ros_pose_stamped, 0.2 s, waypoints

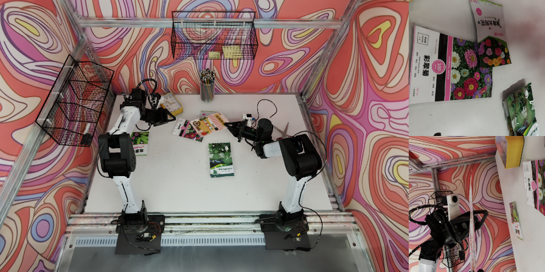R 413 -74 149, 47 88 -6, -18 2 -98, 4. L 448 199 145, 30 -67 -68, -20 -74 64, 51. Camera -192 39 985, 54 -1 -84, -1 -100 0
right_pose: {position: {x: 0.4126, y: -0.0741, z: 0.1490}, orientation: {x: -0.689, y: 0.237, z: -0.111, w: 0.676}}
right_gripper: {position: 0.0036}
left_pose: {position: {x: 0.4482, y: 0.1986, z: 0.1448}, orientation: {x: 0.915, y: -0.037, z: 0.181, w: 0.359}}
left_gripper: {position: 0.0511}

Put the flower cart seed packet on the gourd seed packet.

right_pose: {position: {x: 0.4123, y: -0.1082, z: 0.1468}, orientation: {x: -0.687, y: 0.189, z: -0.091, w: 0.696}}
right_gripper: {position: 0.0000}
left_pose: {position: {x: 0.4346, y: 0.1657, z: 0.1707}, orientation: {x: 0.885, y: -0.010, z: 0.145, w: 0.442}}
left_gripper: {position: 0.0516}
